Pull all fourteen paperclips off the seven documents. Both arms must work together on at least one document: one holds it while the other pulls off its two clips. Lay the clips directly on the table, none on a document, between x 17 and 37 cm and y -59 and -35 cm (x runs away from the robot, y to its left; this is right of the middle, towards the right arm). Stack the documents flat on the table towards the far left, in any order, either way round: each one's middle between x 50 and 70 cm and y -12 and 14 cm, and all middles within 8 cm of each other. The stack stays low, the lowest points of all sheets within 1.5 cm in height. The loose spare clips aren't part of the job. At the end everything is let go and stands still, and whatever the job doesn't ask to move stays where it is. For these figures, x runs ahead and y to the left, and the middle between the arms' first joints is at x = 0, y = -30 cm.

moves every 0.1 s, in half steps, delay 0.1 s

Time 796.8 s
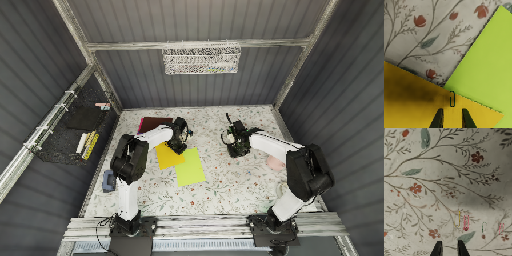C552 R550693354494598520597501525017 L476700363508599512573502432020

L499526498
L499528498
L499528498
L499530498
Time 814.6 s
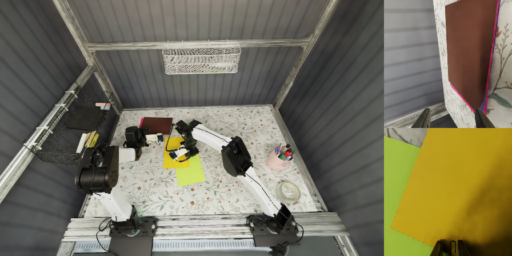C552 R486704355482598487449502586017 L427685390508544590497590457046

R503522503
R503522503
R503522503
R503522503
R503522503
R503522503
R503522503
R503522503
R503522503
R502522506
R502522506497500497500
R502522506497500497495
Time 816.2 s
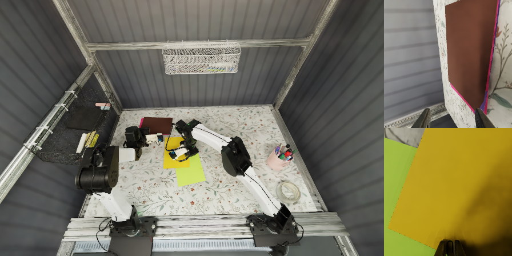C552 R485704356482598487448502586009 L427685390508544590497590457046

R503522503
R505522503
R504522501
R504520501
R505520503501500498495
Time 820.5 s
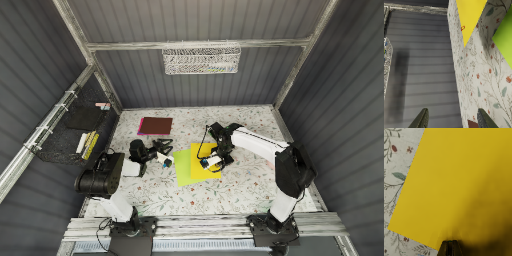C552 R526684332483597485454505588006 L468678362580516558493598483051

R562454460507500502500 L562504437506540490506
R556462462 L555506443504536493500
R538462473 L558506439504540491500
R516468483505498503500 L561502436506542490500
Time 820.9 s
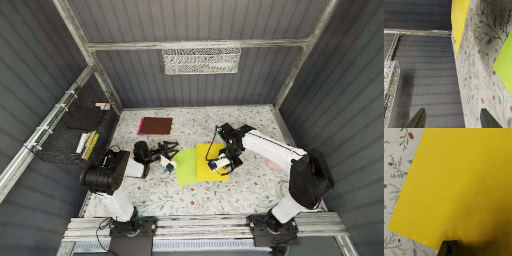C552 R534681329482598487455503589006 L476677356589511545494599488056

R512474484 L551504444502536491500
R510474483 L558506447504540491500
R510472485 L565504449505542488500
R509474487 L578510452507548488500
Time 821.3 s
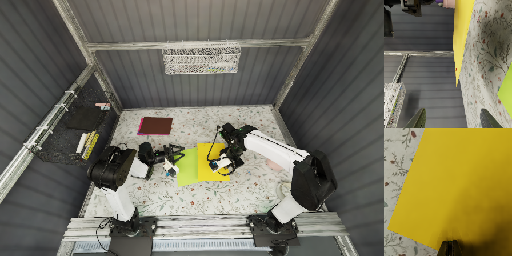C552 R535680328482598488454503589006 L484677349596506528496600493056

R506482490 L584512450509550487500
R504494493 L554506464508536490500
L545504475504522493500
L543502482499512496500
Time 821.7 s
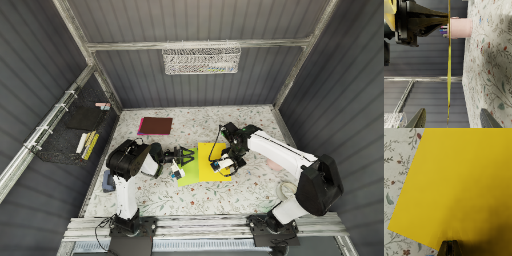C552 R536677327481598489454501589006 L497679344600499507501600498056

L544506488498508499500
L535512490494504502500
L527516499492500502500
L521520502490498503500
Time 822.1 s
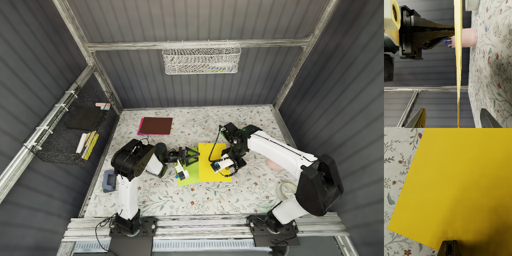C552 R536677326481598488454502589006 L503677342600497500503600501056

L524520504490496503500
L521524500488496503500
L519524501489496505500
L518524503489496505500
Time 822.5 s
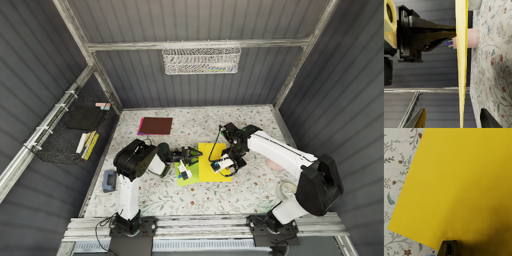C552 R536677326481598488454502589006 L507677342600496500504600502056

L518524503489496505500
L515524502491496505500
L509524502491498505500
L502526501491498505500
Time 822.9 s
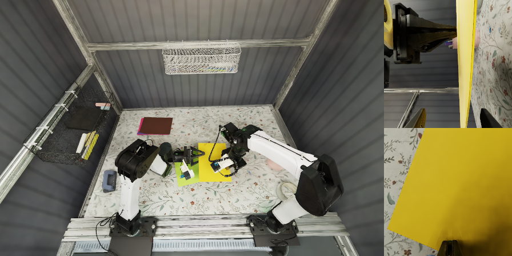C552 R536677326481598488454502589006 L509676342600496500504600502056

L501526502491498505500
L500526500491498505500
L500524500491498505500
L500520500493498504500
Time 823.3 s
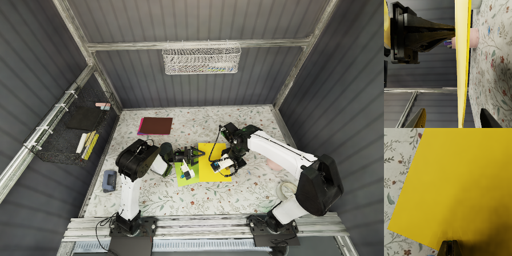C552 R536677327481598488454502589006 L509678342600497501503600500056

L499512498494498502500
L499508498
L499504496
L499502496
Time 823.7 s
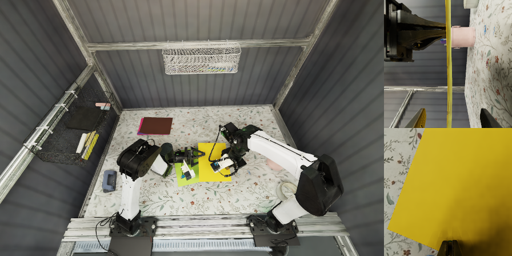C552 R536677327481598489454501589006 L509680343600498502502600498056

L499498496
L499498496
hold
hold
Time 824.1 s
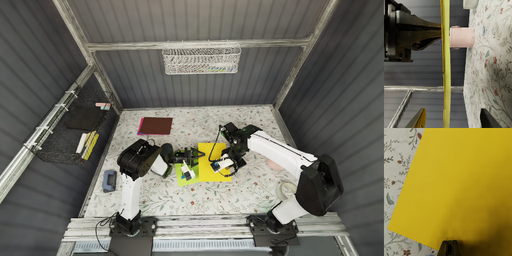C552 R536677327481598489454501589006 L509680342600499502502600497056

hold
hold
hold
hold
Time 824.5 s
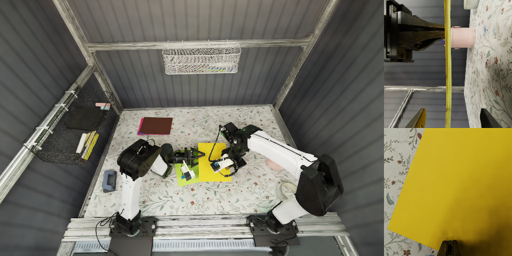C552 R536677327481598489454501589006 L509680342600498502502600497056

R500500500500500494500 L500500500500500500480
R500500500501500487500 L500500500500500500480
R501500502501500489500 L500500500500500500488
R498498501500500492500
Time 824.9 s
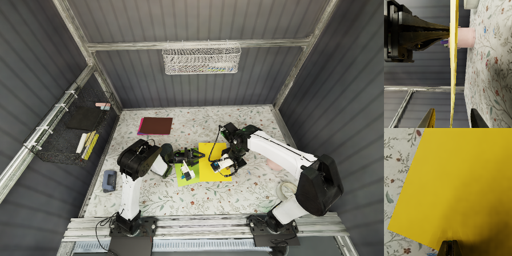C552 R536678327483598490454501589006 L509680342600498502502600497037

L500500500500500500464
L500500500500500500464
L500500500500500500485
hold
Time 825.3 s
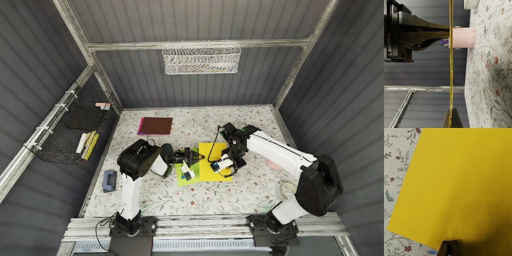C552 R536677327485598490454502589006 L509679342600498502502600498001

hold
hold
R496510501499500502509
R498520501
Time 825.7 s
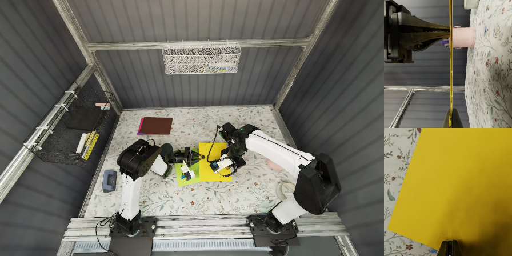C552 R536677327487599489454503589006 L509679342600498502502600498001

R498526501500500506500
R496532501498500509500
R505528505501500504506 L501496502
R511520509502500501500 L502490501
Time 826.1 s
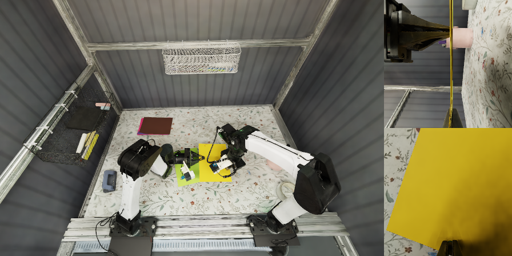C552 R536679327486598489454503589007 L509681342600499502501600495000

R520516513504498499500 L503486503506500498500
R528514517505498496500 L503486503506500498500
R538514519 L502486501506502498500
R547514520 L502486499506504498500
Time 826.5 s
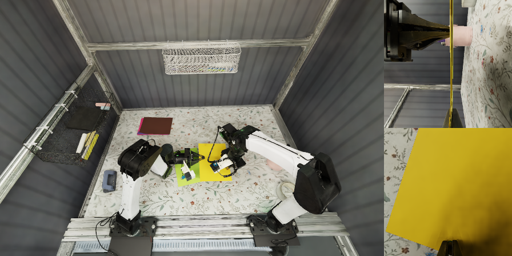C552 R537680328485598490454502589007 L509681342600500504501600495000

R561516525500500494500 L499488496504504499500
R574516529502500491500 L498488492504506499500
R573520526500510492500 L498490492503504497500
R559522517498520494500 L498492494
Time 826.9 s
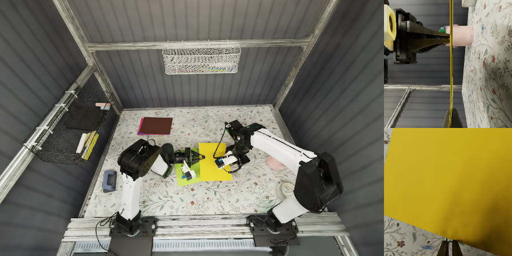C552 R543680333484598492457500590007 L510681342600499503501600497000

R549526512497532497500 L498494499
R541528514498542501500 L497506505
R538526517499548502500 L497512505495496504500
R534524520501552504500 L499512504495496504500
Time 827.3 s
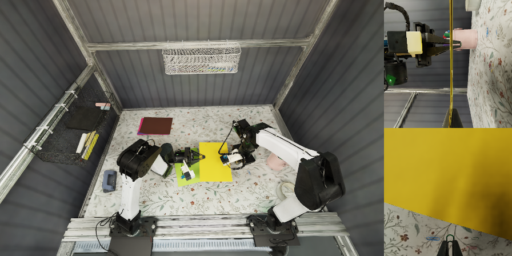C552 R550682335485599493471502596007 L510678341600497500503600500000

R531520523502554506500 L499512504495496504500
R531520521502556508500 L499510504495498504500
R527518522502556508500 L499508504
R524518518502558508500 L501506504
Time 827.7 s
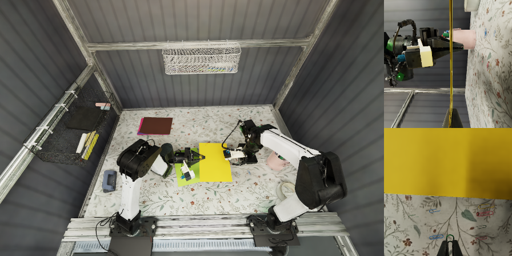C552 R556686339483599497497503600007 L510679341600498500502600498000

R515516517504558507500
R509518512504558507500
R507518511506558507500
R508514512508558506500
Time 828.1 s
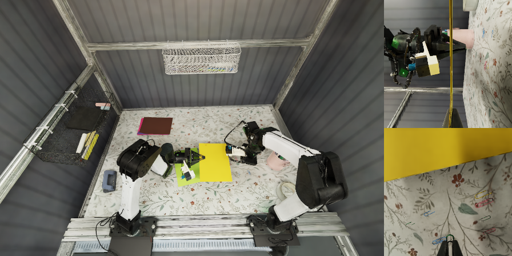C552 R558689340483598500523504597007 L510680342600499501501600496000

R511512516510560506500
R511512518509560504500
R513514517509562502500
R515516517509562502500
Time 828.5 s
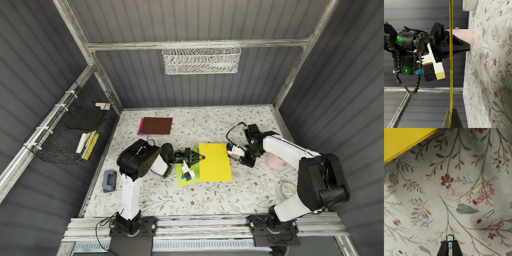C552 R559692341482598505548504587007 L510680342600499501501600497000

R515516517511562501500
R515514519511562501500
R516512520511560501500
R516512520511562501500
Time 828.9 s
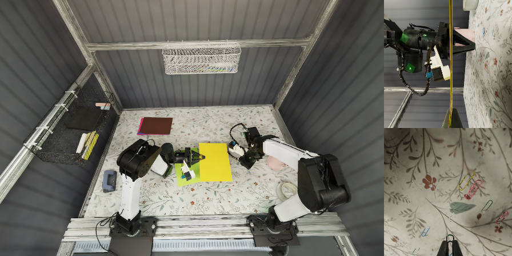C552 R560696341485598509571504570007 L510680342600499501501600497000

R515514519510562499500
R515516517510562499500
R513514517510558499500
R512516515510554499500
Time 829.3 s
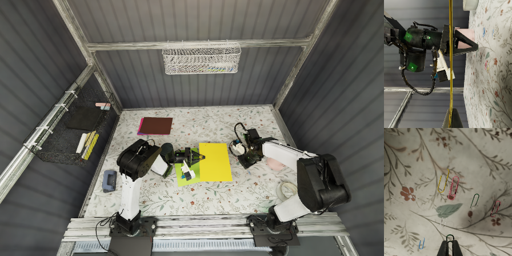C552 R562698343489598513588503547007 L510680342600499501501600497000

R511516516508542500500
R509520512508532500500
R507522511506520500500
R505526505506512498500
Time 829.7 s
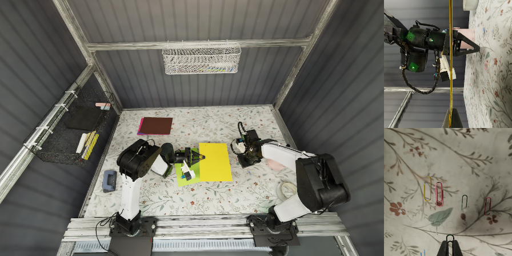C552 R563700344492598517596503529007 L510680342600499501501600497000

R505526505506506498500
R505522505506504498500
R506516507506502498500
R504510507506502498500
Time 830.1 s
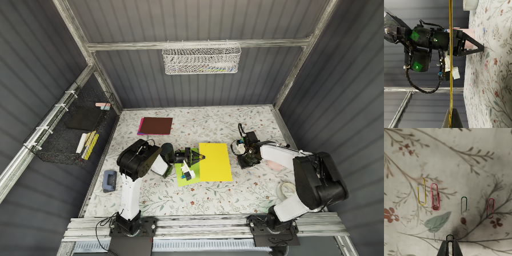C552 R563703344492598517596503526007 L510680342600499501501600497000

R506508507506502498500
R505508505
R505508503
R505506503
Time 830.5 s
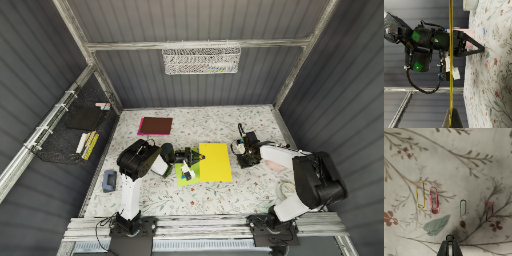C552 R563703344493598518597503526007 L510680342600499501501600497000

R503504503
R503500503
hold
hold
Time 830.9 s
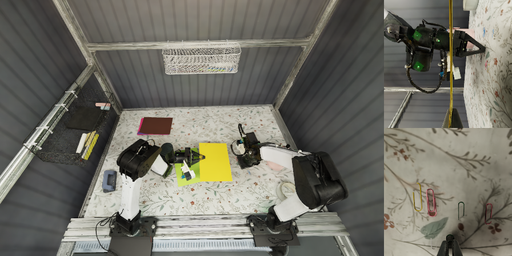C552 R563704345493598520597502526007 L510680342600499501501600497000

hold
R502500499500500500514
R502500499500500500511
R500500500500500500506
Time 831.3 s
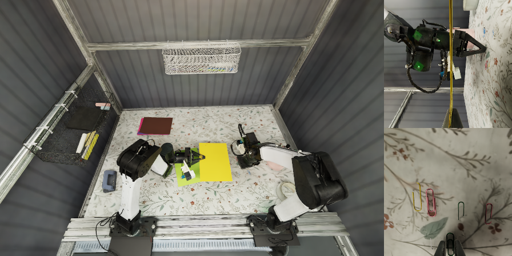C552 R563704345493598520597501526015 L510680342600499501501600497000

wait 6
R499472502500504500500
R497444505500506500500
R492416515500522500500
R485398527502534501500
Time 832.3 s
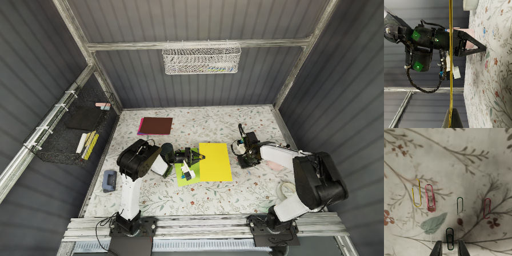C552 R563701345494598518597501523018 L510680342600499501501600497000

R480396526498544501500
R483404515494550500500
R486410508492554500500
R488418503487556499500
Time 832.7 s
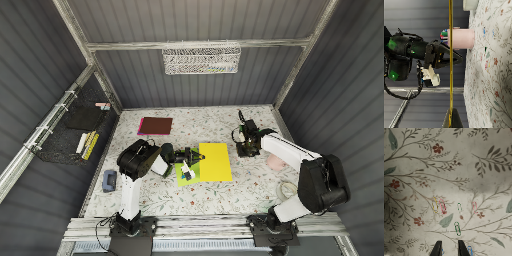C552 R560685352496597523600503505018 L510680342600499501501600497000

R476432502487556497500
R466442503485556498500
R447462502487550497500
R434476502489546497500
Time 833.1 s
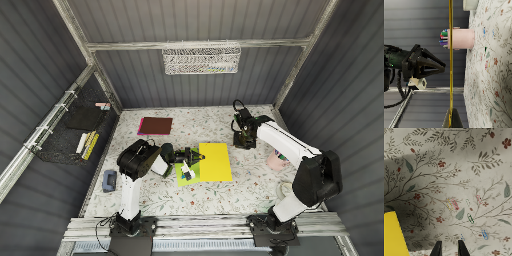C552 R554673356500598521598504480018 L510680342600499501501600497000

R442488499491538496500
R438494500493534496500
R437494505495534495500
R428494509496532495500
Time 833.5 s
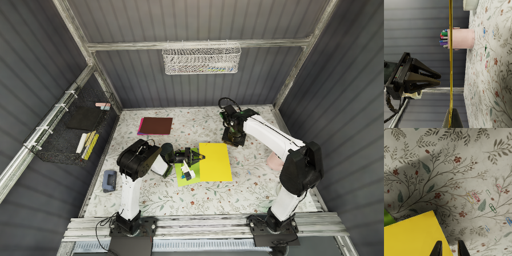C552 R542672358503598518593504464018 L510680342600499501501600497000

R422496509497532497500
R424498509495532495500
R427498507495532495500
R455498502496526493500
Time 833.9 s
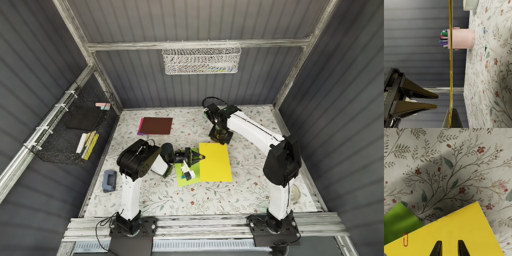C552 R527671362504599516588504452018 L510680342600499501501600497000

R465502495496522493500
R471504491495520491500
R464504497496516493500
R466508497496514493500
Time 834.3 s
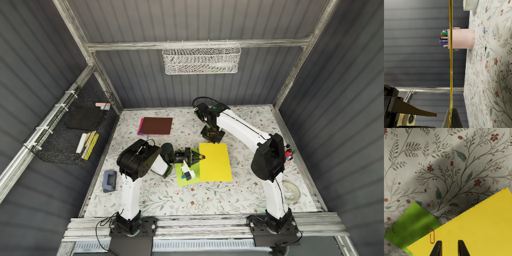C552 R519672364505599515583504444018 L510680342600499501501600497000

R483506492496510493500
R491508490496506493500
R493508489496504493500
R488510493498502492500
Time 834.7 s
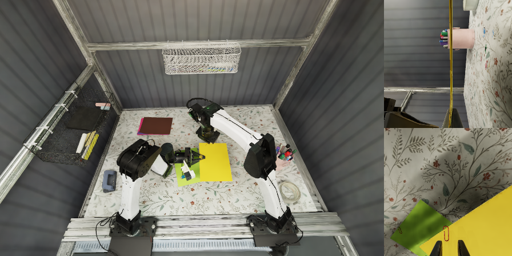C552 R515673364506599514580503440018 L510680342600499501501600497000

R486512494498500494500
R488512493498500494500
R490510492498500494500
R488508495
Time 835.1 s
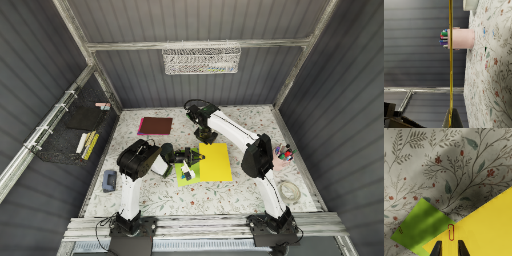C552 R512675363507599513580503440018 L510680342600499501501600497000

R491506496
R496504495498500494500
R502502493498500494500
R504500493498500494500
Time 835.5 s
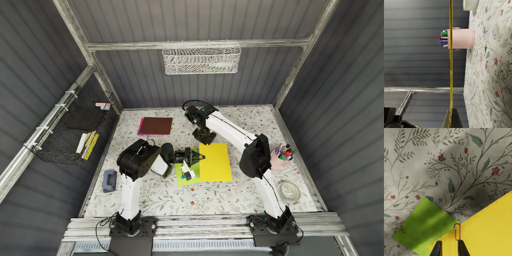C552 R511675364506599514580503440018 L510680342600499501501600497000

R502500493498500494500
R502502493498500494500
R503502495498500494500
R503502497
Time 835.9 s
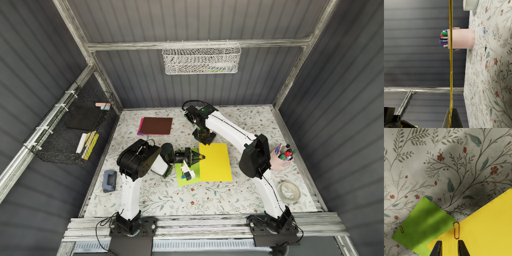C552 R511675363507599513580502440018 L510680342600499501501600497000

R504502499
hold
hold
hold
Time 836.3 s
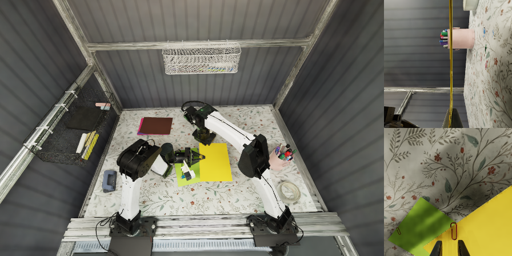C552 R511676363509599513580500439018 L510680342600499501501600497000

hold
R506502498
R514506496
R514506496
R510498499
R504484505505498505500
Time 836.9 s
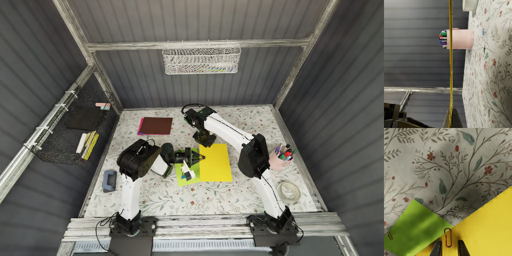C552 R512679362512599510580497440018 L510680342600499501501600496000

R504486505505498505500 L500496500
R505488505505498505500 L500496500
R505492505505498505500 L500496500
R505494505505498505500 L500494500
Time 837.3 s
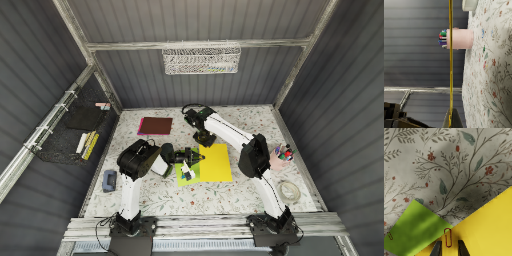C552 R512679362511599511580498440018 L510680342600499501501600495000

R505496505505498503500 L500496500
R505498505 L500496500
R505502505 L499494498
R505504505 L499494498
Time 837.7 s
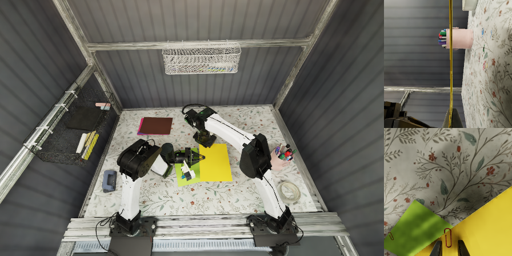C552 R512680362511599512580499440018 L510680342600500501500600495000

R505506505 L499492498
R507510504 L499492498
R507514502 L499492498
R507516504 L499490498505500496500
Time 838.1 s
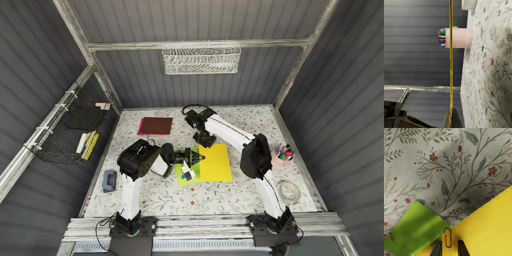C552 R512680362510599513580500440018 L510681342600500502500600494000

R507520504 L500490500507500496500
R507518504 L500488500507500496500
R507516504 L500486500509500495500
R507512504 L502484499509502495500
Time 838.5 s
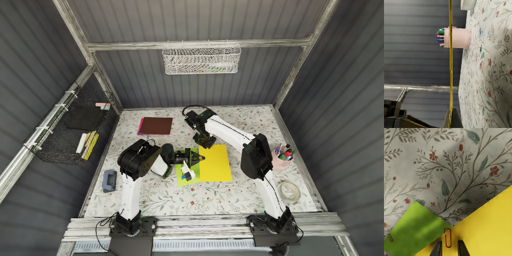C552 R512682362509599513580500440018 L509682342600501502500600492000

R507512504 L502484499509502495500
R509512504 L500486500510502497500
R507512504 L500486500510502497500
R507512502 L502486499510502497500
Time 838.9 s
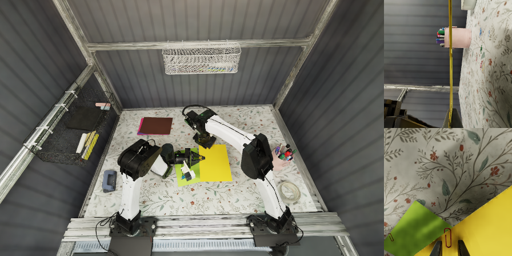C552 R512681362509599514580501440018 L509682342600500502500600492000

R504512501 L502486499510502497500
R504512501 L502486499510502497500
R504512501 L500486500510500497500
R504512501 L502486499508502498500
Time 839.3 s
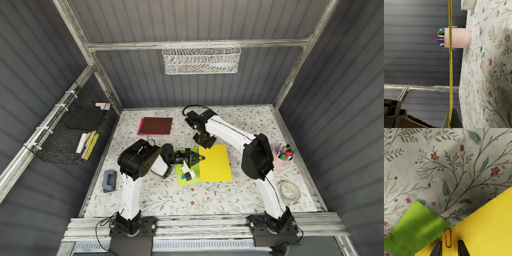C552 R512681362509599514580501440018 L509682342600500502500600493000

R504514501 L502486499507502496500
R504514501 L500488500505500496500
R504514501 L500486500505500496500
R504514501 L500486500505500496500
R504514501498500499495 L500488500505500496500
R503514503498500499495 L500488500505500496500
